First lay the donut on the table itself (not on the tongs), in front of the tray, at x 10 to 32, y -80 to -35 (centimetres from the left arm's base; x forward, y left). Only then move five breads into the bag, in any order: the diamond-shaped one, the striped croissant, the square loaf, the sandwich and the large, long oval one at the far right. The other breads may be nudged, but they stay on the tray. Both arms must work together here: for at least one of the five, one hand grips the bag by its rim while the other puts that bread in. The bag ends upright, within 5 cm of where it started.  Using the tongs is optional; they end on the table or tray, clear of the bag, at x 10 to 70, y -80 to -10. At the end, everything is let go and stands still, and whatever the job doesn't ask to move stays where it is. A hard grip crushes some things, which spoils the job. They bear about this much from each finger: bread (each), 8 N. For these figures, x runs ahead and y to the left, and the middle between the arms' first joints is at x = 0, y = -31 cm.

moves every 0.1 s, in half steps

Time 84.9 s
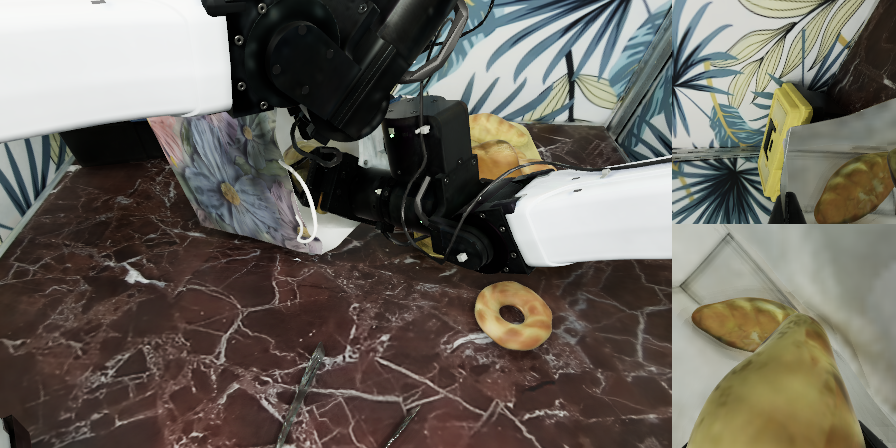C548 R490590350431536563568563538073 L490549358476534591526592472002

R500502498498500498516
R500502498498500498510
R504504500
R504504502 L504498498
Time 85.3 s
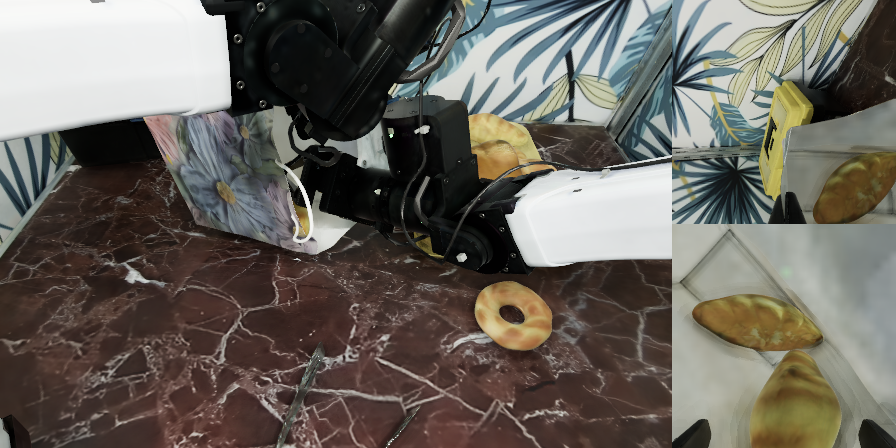C548 R490590349430536562567564538084 L489549358475534590525593472002

R504504502 L504498498
R504504502 L504498498
R504502502 L504500498
R504502502 L504500498
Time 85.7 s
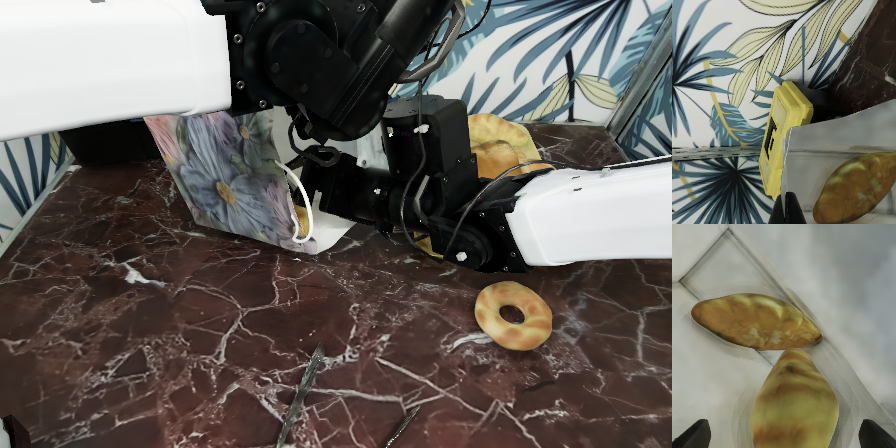C548 R490590349430537562567563538084 L489549358475534590525593472002

R516498491 L504500498
R529494479502502500500
R550486462502502502500
R566480445504504504500
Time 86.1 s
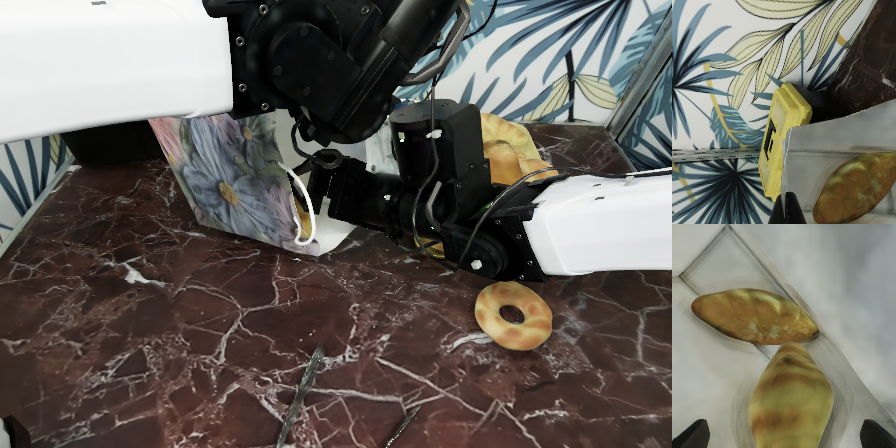C548 R494590345431537562568563538085 L491549357476534591525593472002

R569472439506502508500 L496500502
R567470439508502510500 L494500504
R562482457506502506500 L494500504
R557492471506504502500 L494500502
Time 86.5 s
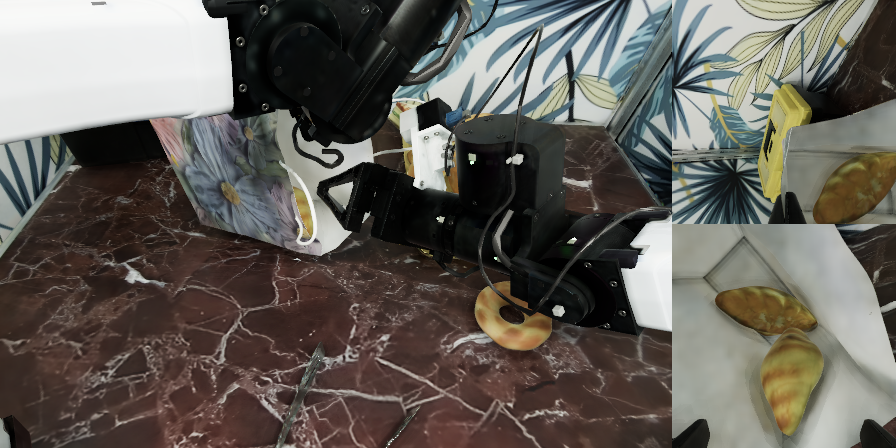C548 R503584337431532565567563540085 L491549357476534591526592472002

R570512503506508490500 L496500502
R587534520503510478500
R614554541498514464507 L492494502498498498498
R628568548496512454507 L490488504496498494498
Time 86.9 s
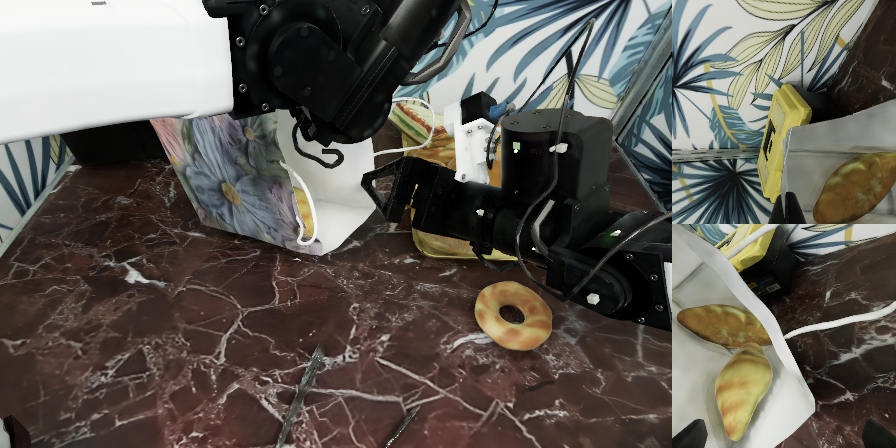C548 R520588344442538572577554533090 L491549357476534591527592472002

R634576546491506446507 L482478507494498490498
R632576544489502444500 L474472509489498486498
R628576542485496445500 L464470510485498485498
R626576542483492445500 L458466510481496481498
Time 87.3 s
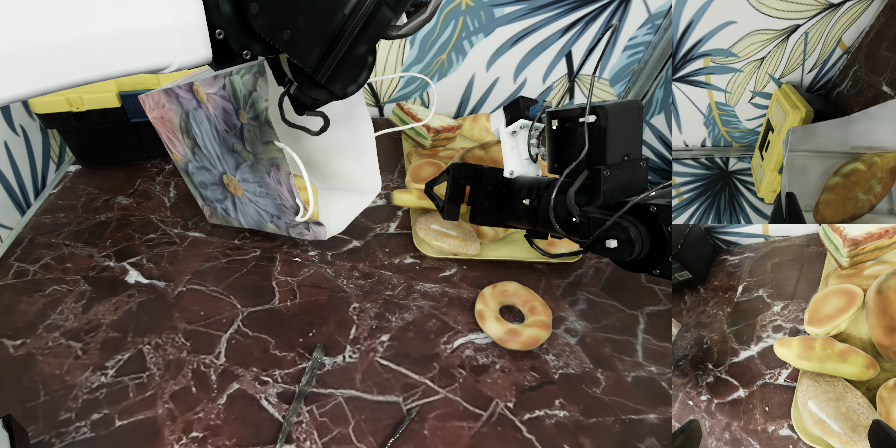C548 R545599354463556574592531523094 L487544360478539589535589470002

R630576538480488449500 L448466508475494473498
R630574536478484451500 L440468505470490467498
R615566529478482459500 L430492501464484460498
R597558523480480467500 L426516495458478454498
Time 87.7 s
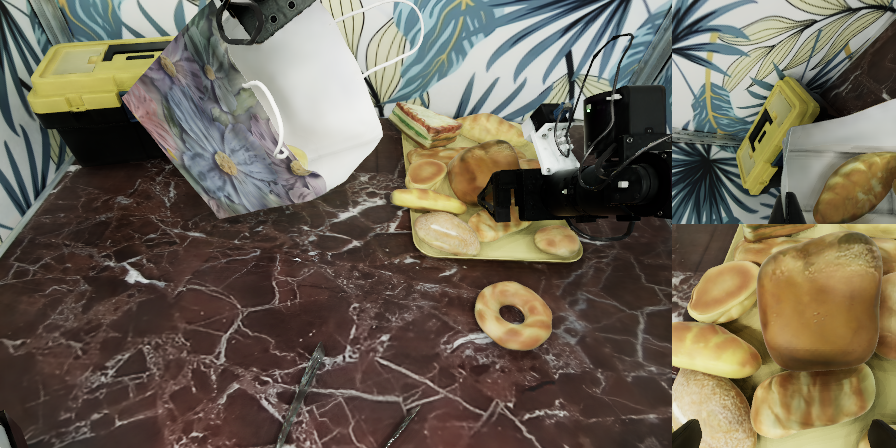C548 R569610361479572566597509521094 L475532362481549585556576468002

R565544511485480477500 L425550485454470448498
R540532504489482486500 L427566475453462444498
R514518497494486494500 L434578463459454440498
R500510496496490500500 L442580455467448437498
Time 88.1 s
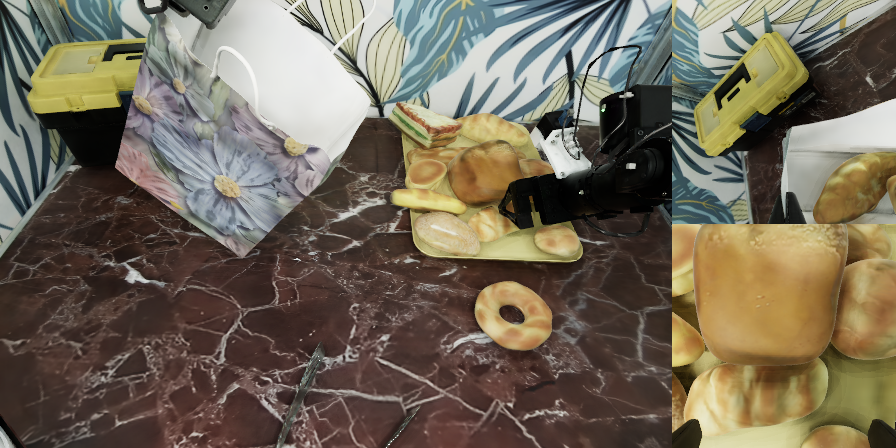C548 R578615363483577561596500526094 L461539360481568571581552472002

R492506496498492504500 L451580446477444435498
R492504496498496506500 L453576436485440437498
R492504496498496508500 L463568438493438440498
R492504496498498508500 L474564447501438444498
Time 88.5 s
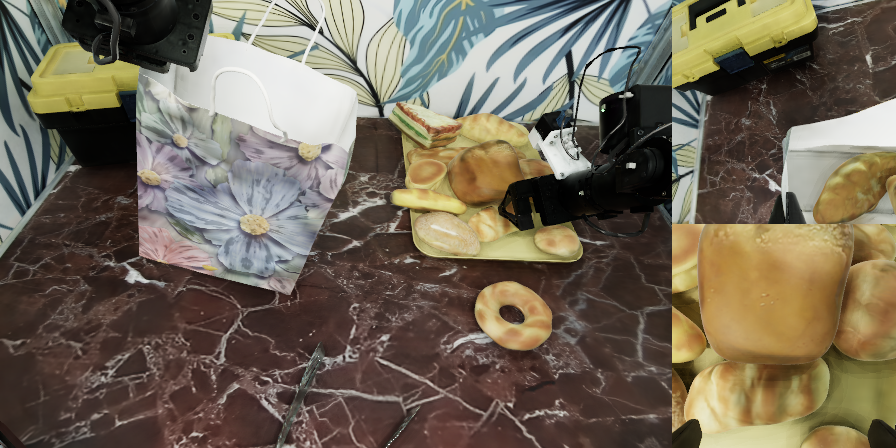C548 R578615363483577561596499528094 L452551351481578560595530491002

R494504496498498508500 L488564463506444452498
R496504498 L495564472508450458498
R498504498 L501556484508460466498
L503548488509468472498
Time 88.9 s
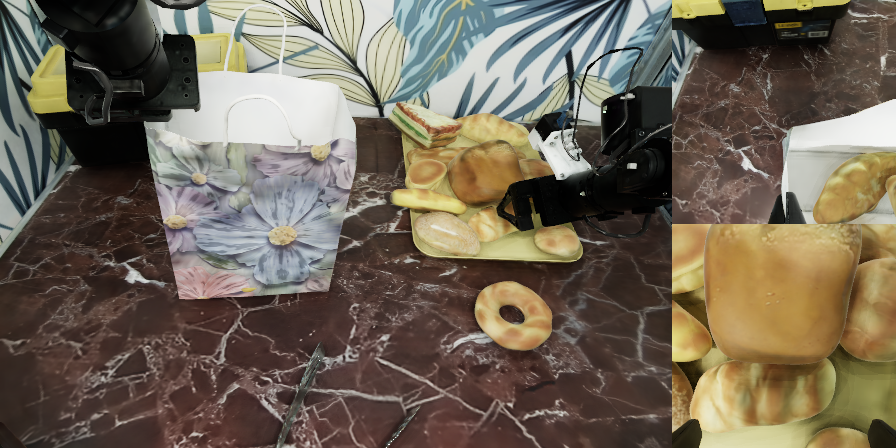C548 R577615362480577560596502529094 L449563344480580556598512518002

L506536494509478478498
L506530496505486484498
L508522498504492490498
L508518500502496494498
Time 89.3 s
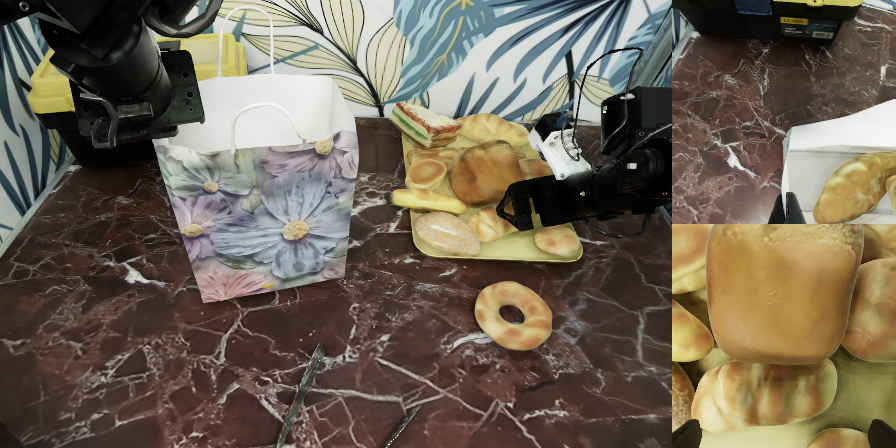C548 R576615362479577560596503529094 L449567343481579558596504526002

L506514498
L506512496
L504510496
L504510494
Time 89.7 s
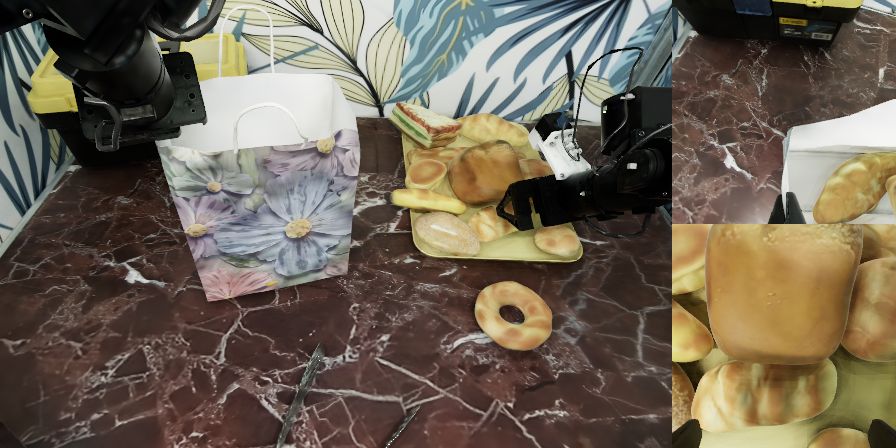C548 R577615362479577560596503529094 L449568343481579558596503527002

L504510494
L504510494
L504508496
L504508496
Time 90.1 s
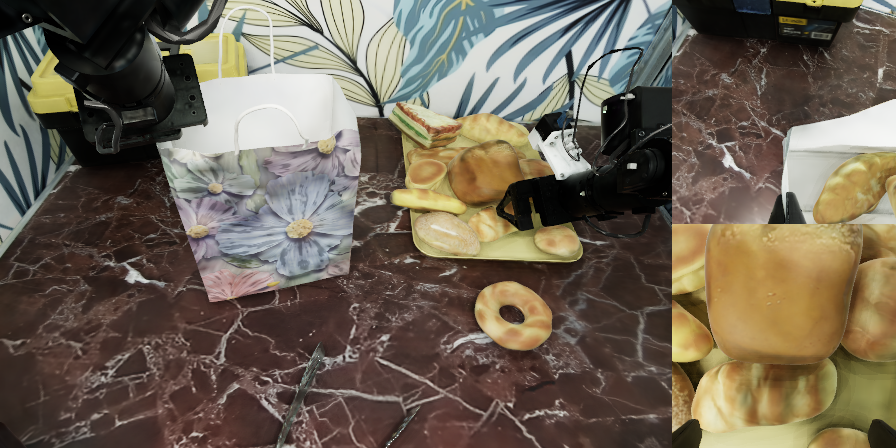C548 R577615362479577560596503529094 L449568343482579558596502527002

L502506496
L502506498
L500506498
L500504498
L500504498
L500504498
L500504498
L500504498
L500504498
L500504498
L500504498
L500504498
L500504498
L500504498
L500504498
L500504498
L500504498
R495510512498498498500 L500504498
R489520525494496498500 L500504498
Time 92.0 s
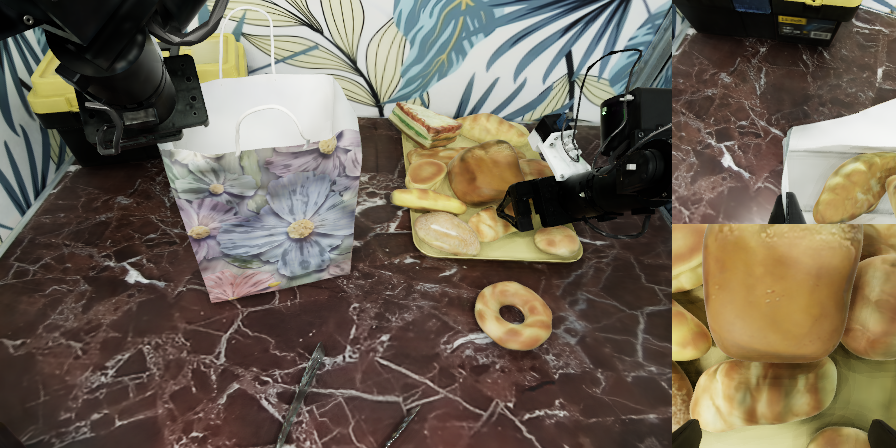C548 R577616362480577560596503529094 L449568343482579558596502527002

R482532541492496500500
R481530557494494500500
R475518557498494500500
R474510553500492500500
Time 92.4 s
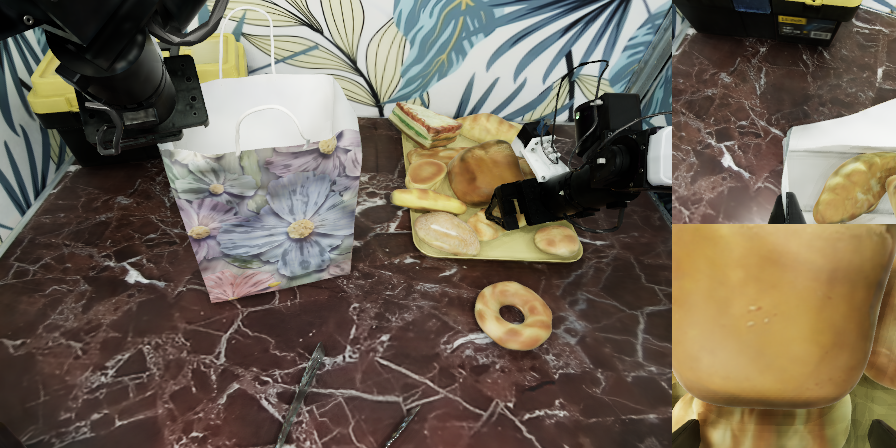C548 R575624368479581555595504530094 L449568343482579558596502527002

R476500547504494500500
R480498543504494500500
R480498539504494500500
R482498539
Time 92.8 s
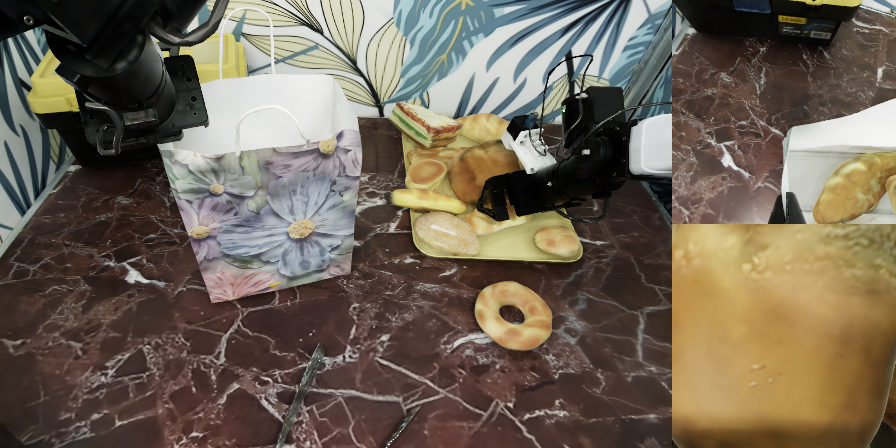C548 R573624374478580555595504532094 L449568343482579558596502527002

R483498529
R487496521
R491494514
R491492514
R491492514
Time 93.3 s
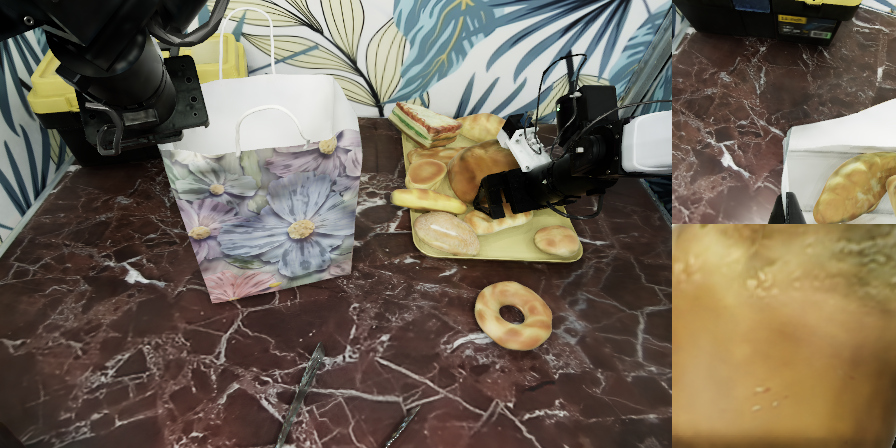C548 R573625375478580555595504532094 L449568343482579558596502527002

R491492514
R493492512
R496494508
R498496504
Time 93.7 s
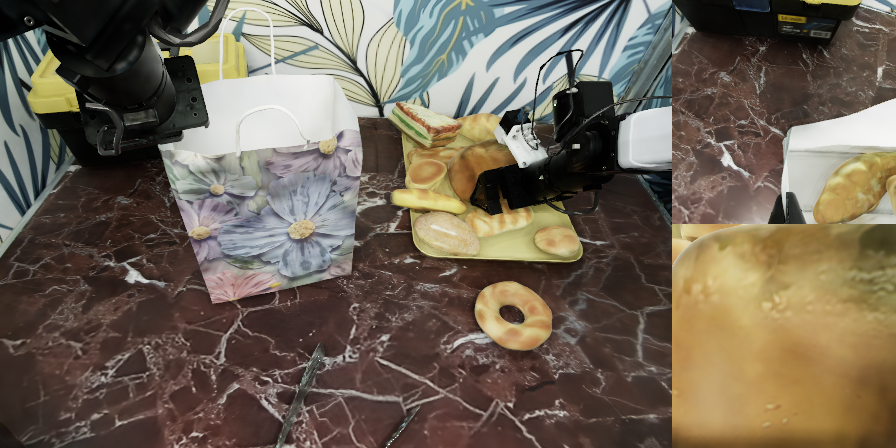C548 R572624377477580556594504533094 L449568343482579558596502527002

hold
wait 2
R498506502
R496508504
R498508504
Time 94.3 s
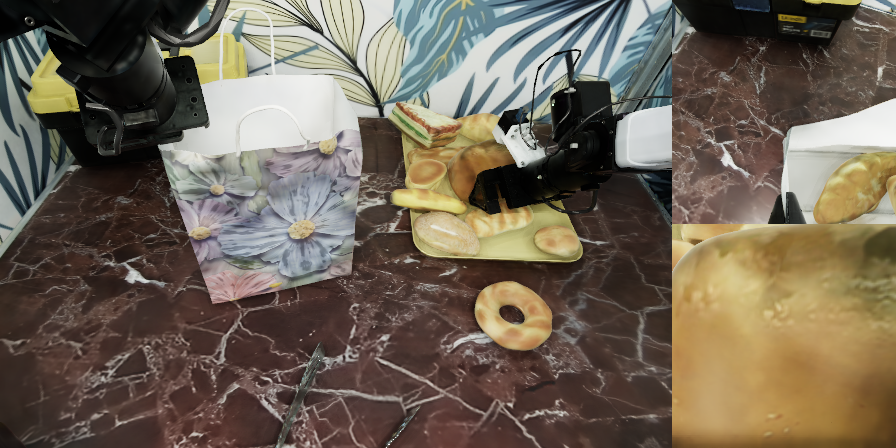C548 R571624377477580556594504534094 L449568343482579558596502527002

R500504502
R502500502500500500495
R500500502500500500495
R500500502500500500495
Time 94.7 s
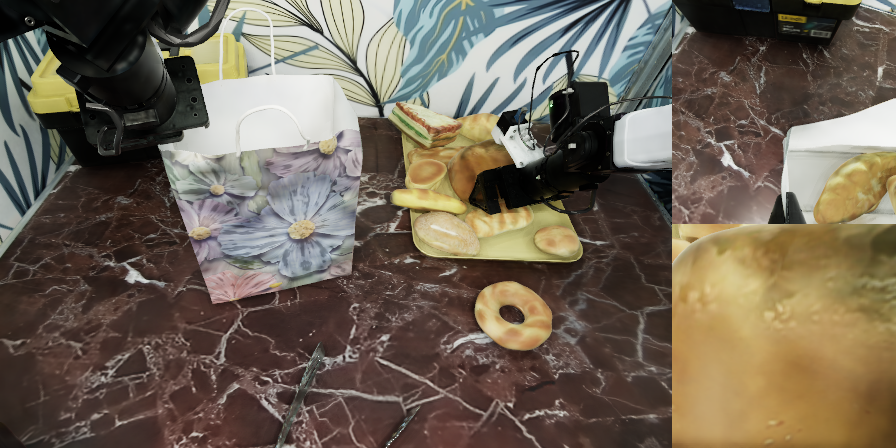C548 R571625378477580555594504534091 L449568343482579558596502527002

R500500500500500500495
R500500500500500500495
R500500500500500500495
R500500500500500500495
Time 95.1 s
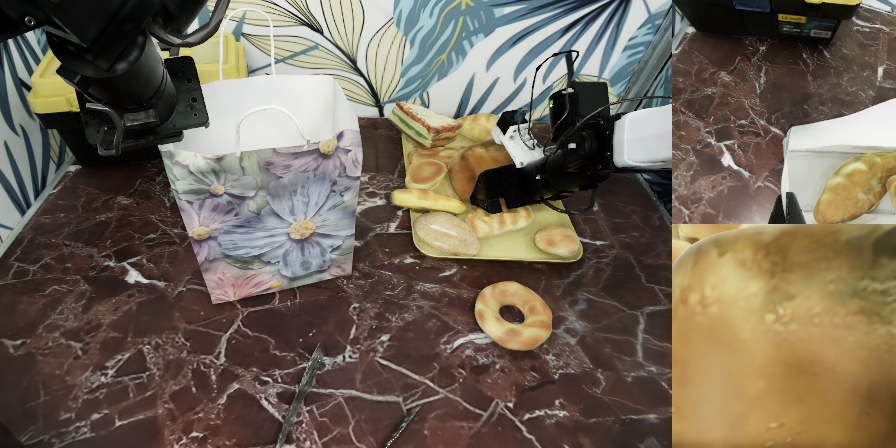C548 R571625378477580555594504534086 L449569343482579558596502527002

R500500500500500500495
R500500500500500500495
R500500500500500500495
R500500500500500500495
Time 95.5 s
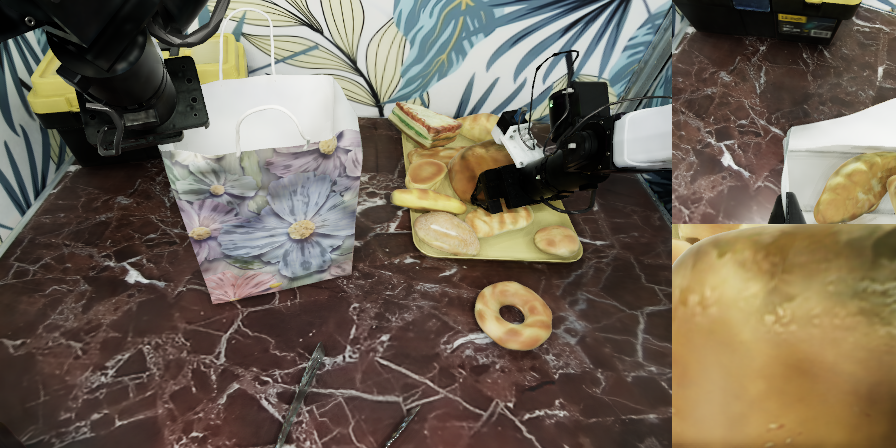C548 R571625378477580555594504534084 L449569343482579558596502527002

R500500500500500500509
hold
R502486498502500500500
R502472498506500500500
R502450498512500499500
R502428496516500499500
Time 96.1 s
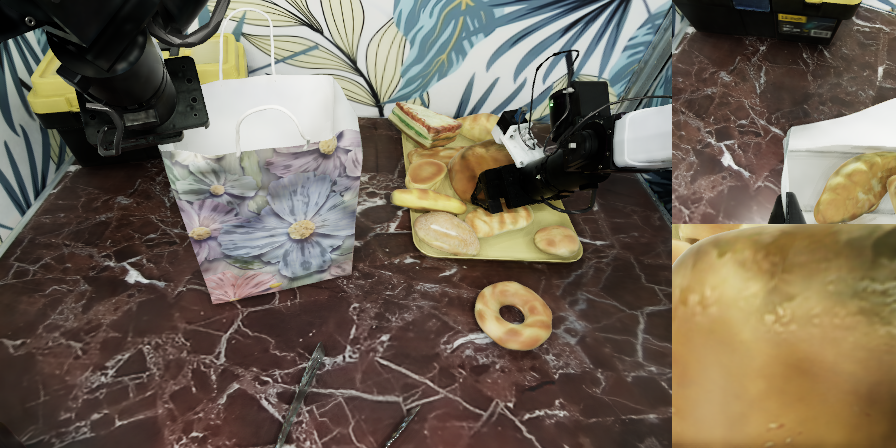C548 R571625378477580556594504534085 L449569343482579558596502527002

R502412496520500501500
R502408494522500501500
R502438490516500501500
R501466488508500502500
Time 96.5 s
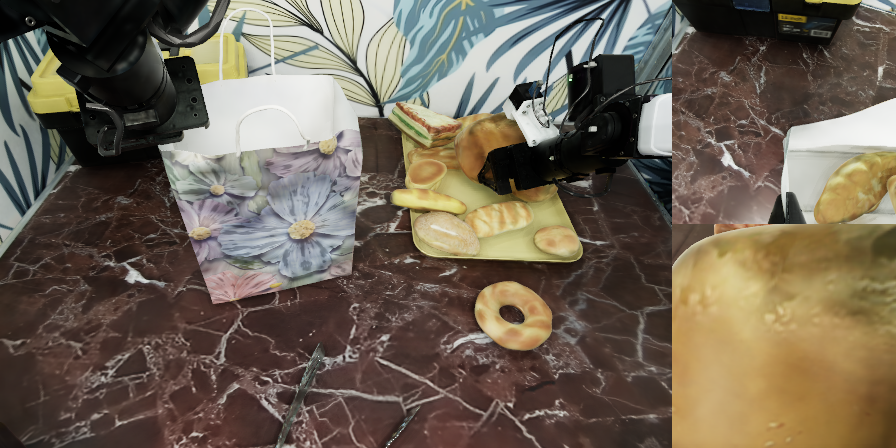C548 R571613379477574563594500534085 L449569343482579558596502527002

R502486490
R502488492
R502488492
R502488492
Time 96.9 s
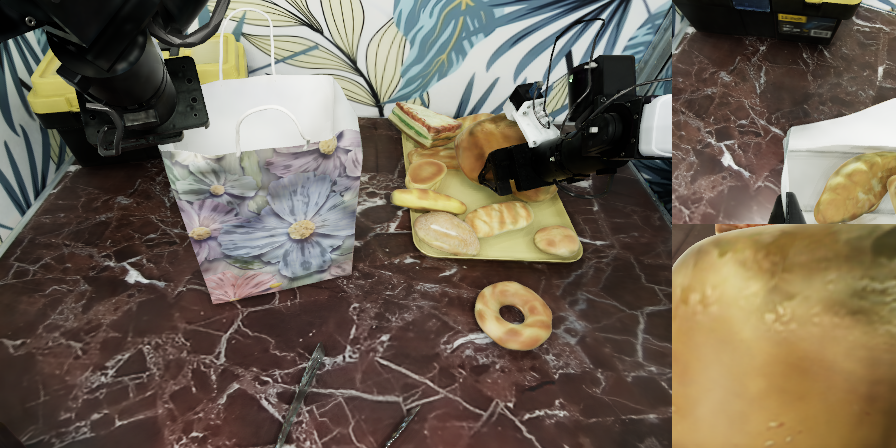C548 R571613378477575563594500534085 L449569343482579558596502527002

R502486494
R500482498
R498484502
R496492500
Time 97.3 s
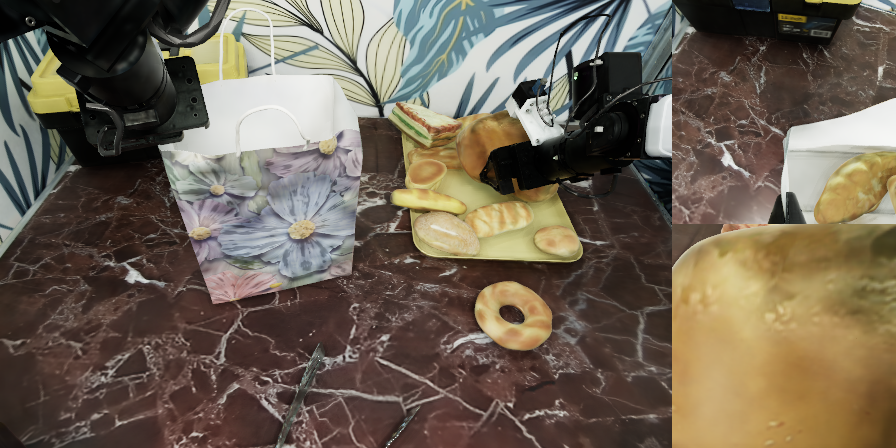C548 R571611378477574564594500534085 L449569343482579558596502527002

R498500500
hold
hold
hold
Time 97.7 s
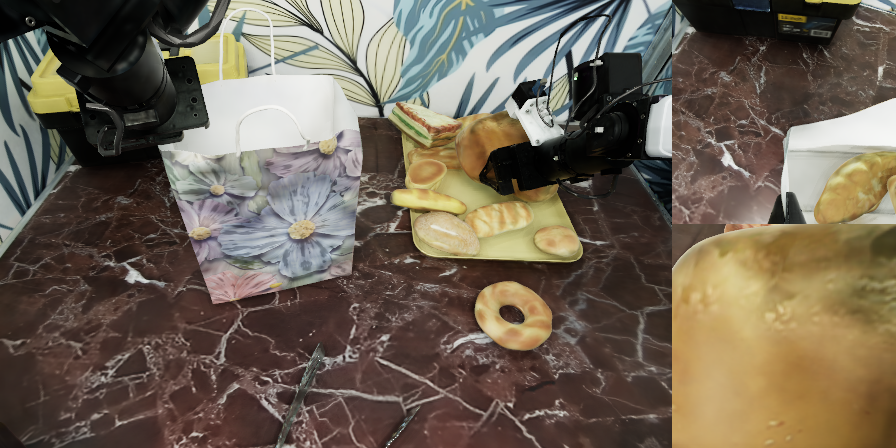C548 R571611377477574564594501534085 L449569343482579558596502527002

hold
R498498498 L500488502
R496496494502500502500 L500476502498504502498
R493494486502498504500 L502456510498512506498
R491488484504498506500 L503440512498518510498
R487482481506498510500 L505428520499528516498
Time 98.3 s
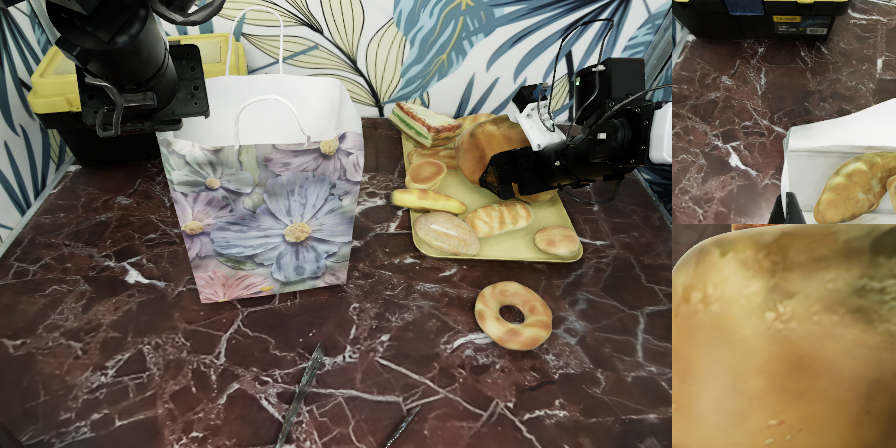C548 R570611375475573564594502535085 L450565344481581555598509519002

R483480479507498512500 L505418530499534520498
R479480473507496514500 L516408543503546528498
R477480469507494514500 L522402551507552532498
R472480463507494516500 L532406553512558541498
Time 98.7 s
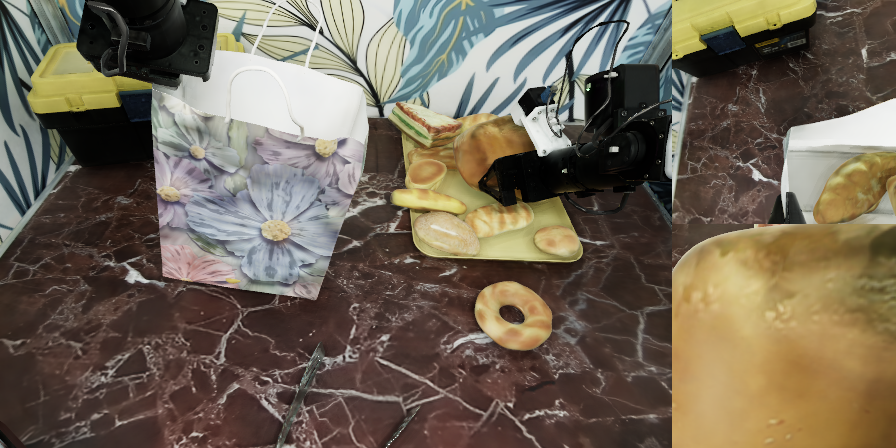C548 R567609370470570565593507536085 L455554351483581556597525493002

R468480459509492518500 L542410552514562547498
R462480454509490518500 L554420548521562555498
R456480452509488520500 L562424545527562561498
R452480450509488520500 L570436535537554562498
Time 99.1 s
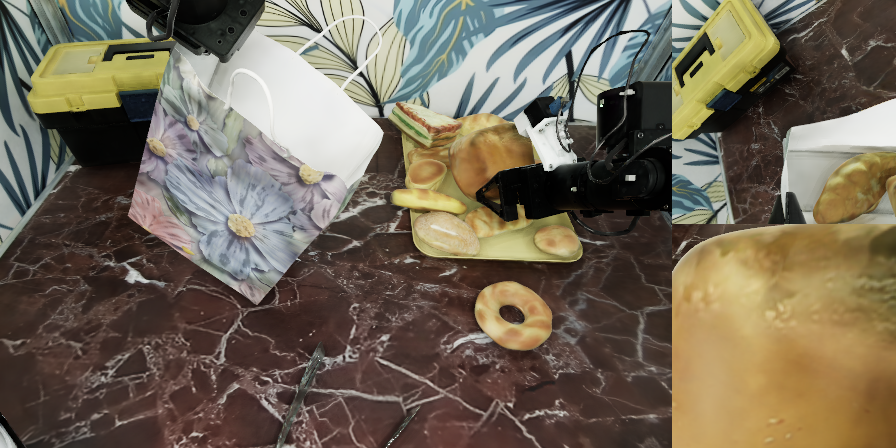C548 R562607361462565566591513540085 L466547357483576563577550460002

R450480448509486522500 L576440535545548562498
R449482446509486522500 L574454531553536554498
R449482446509486522500 L567466525554526548498
R447484446509484522500 L551472520554514536498
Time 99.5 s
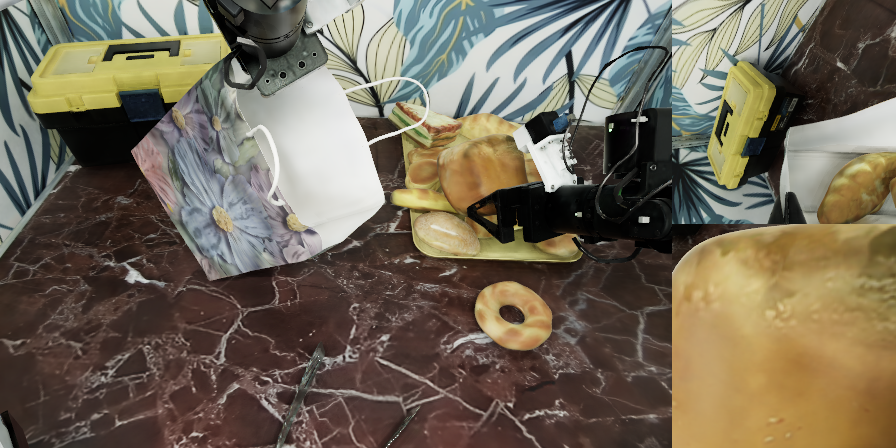C548 R555605352451558565586520546085 L482547356483561577542576449003

R448484448509484520500 L539484522553502528498
R450484448509482520500 L525488525547494518498
R449484446509482520500 L519490519541490510498
R449484446511482520500 L511484518534490502498
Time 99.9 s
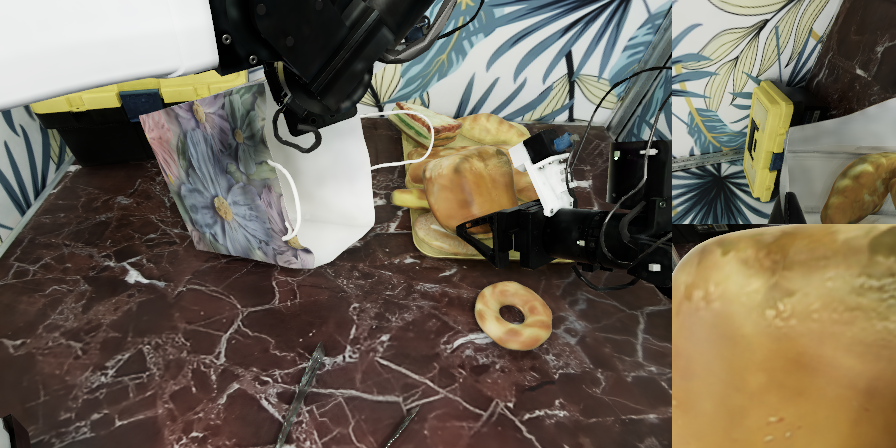C548 R548603343443552564581525553085 L489551356480547586525587458002

R449484444511482522500 L505482514530490497498
R449482446511482522500 L501476514526490493498
R450478448511482522500 L501472512522490489498
R448470450513480521500 L498468510519490487498
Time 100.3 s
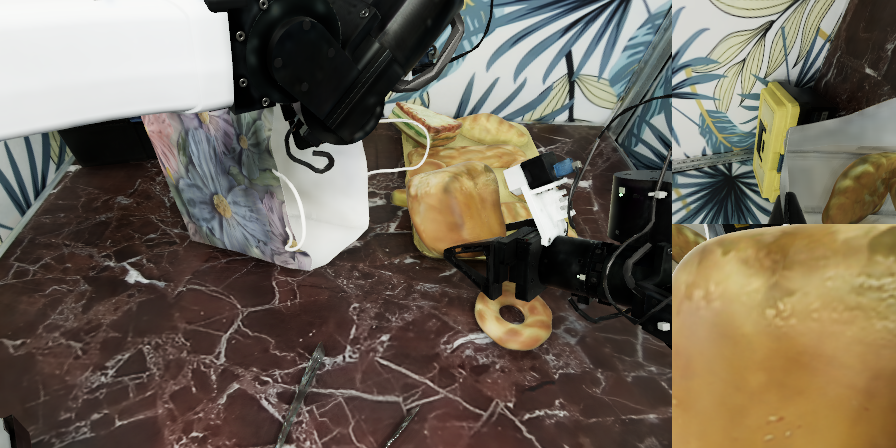C548 R540602333433543560573530561085 L490553357477541588520591463002

R448468450515480521500 L498470510519490487498
R450462456515482519500 L496470510519490487498
R450458460517482519500 L496468510519490487498
R453448472517484519500 L494466510517490485498
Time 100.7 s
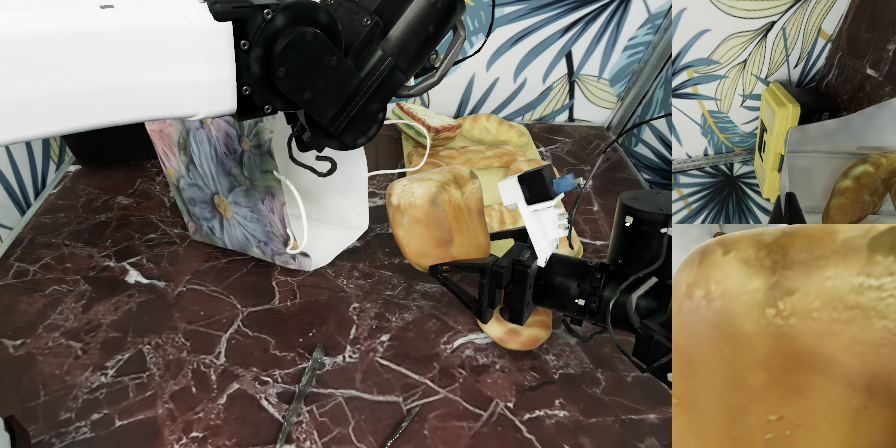C548 R531595324422530555562532571085 L491553357477540589519591464002

R455446478517486519500 L494466510517490485498
R459442488517490517500 L494466510517490485498
R462440494515492517500 L494468508515490487498
R468442503513496515500 L494472506513492487498
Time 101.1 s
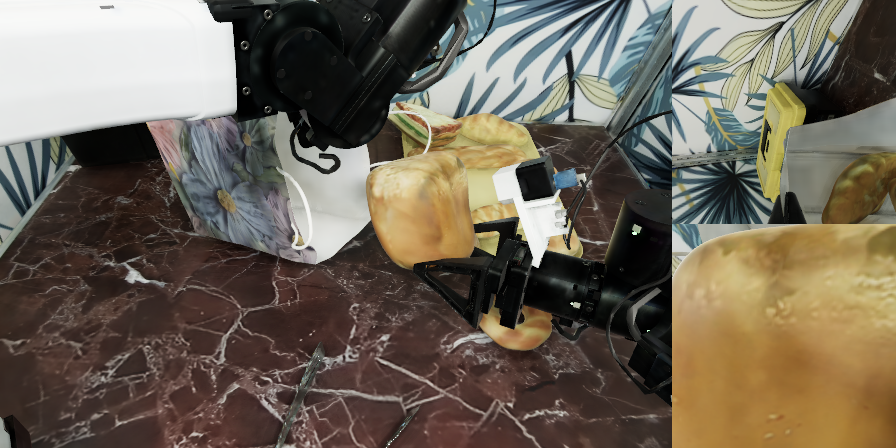C548 R524587321415519550553532578085 L491551357476537590522592468002

R471444513513500513500 L494480504510494490498
R475444523513502511500 L496484502506496492498
R475444529510504510500 L496490500
R478450533508504508500 L496492500
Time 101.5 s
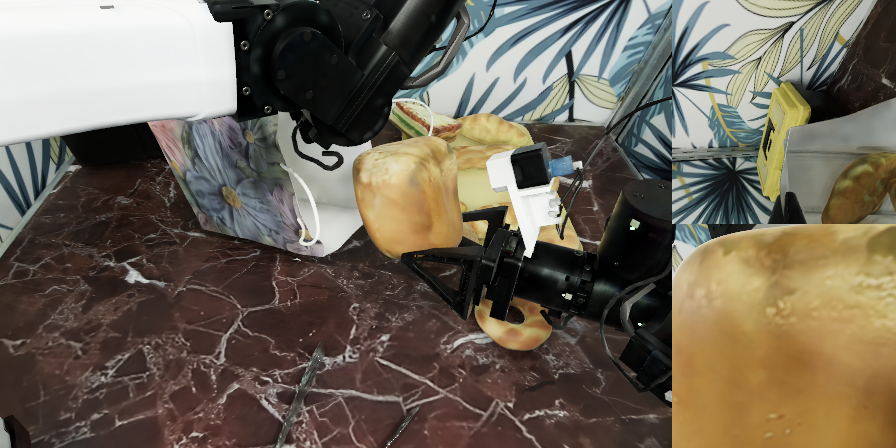C548 R519582321413513548549532581085 L490550358475534591526592472002

R479460531506504506500 L498494500
R478478533502502502500 L498494500
R474488533498502498500 L500494498
R460498542496498496500 L500494498
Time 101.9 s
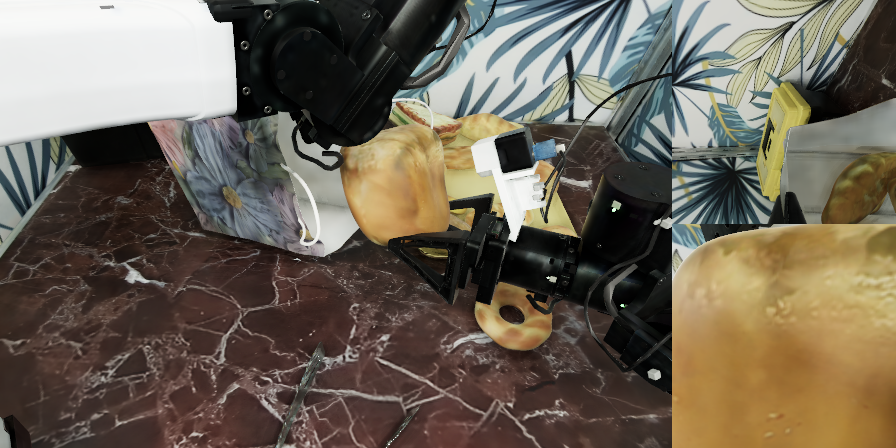C548 R516581323412514546548533581085 L490550358475534591526592472002

R450502546494496494500 L500494498
R444510553492496494500 L498494500
R444512553492496494500 L498496500
R442512553494496494500
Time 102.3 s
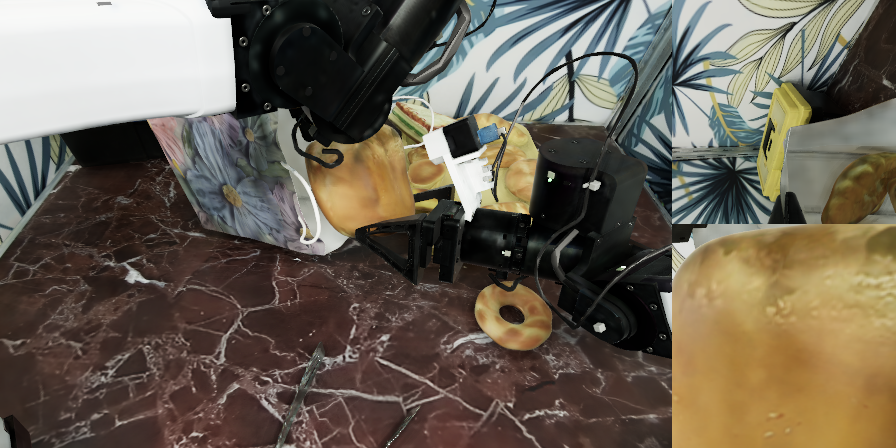C548 R508584328411520541546537581085 L490549358475534591527592472002

R442512553496496494500
R444512549496498496500
R448514546496498496500
R454514542
